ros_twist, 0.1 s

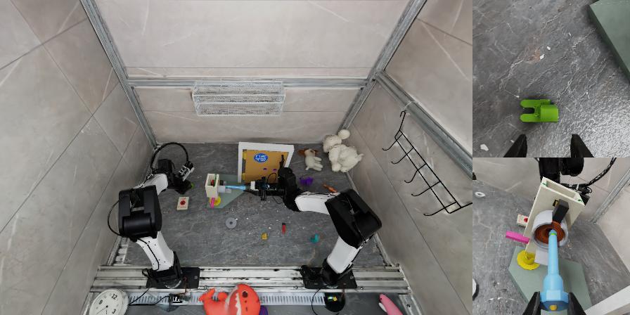R 325 12 156, 18 96 -22, 91 -8 41, 24. L 404 315 53, 43 -29 -86, -56 -83 0, 36. Camera -120 63 901, 64 0 -77, 0 -100 0

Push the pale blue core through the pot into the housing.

right_twist: {linear: {x: 0.000, y: 0.000, z: 0.000}, angular: {x: 0.00, y: 0.00, z: 0.00}}
right_gripper: {position: 0.000}
left_twist: {linear: {x: 0.000, y: 0.000, z: 0.000}, angular: {x: 0.00, y: 0.00, z: 0.00}}
left_gripper: {position: 0.037}
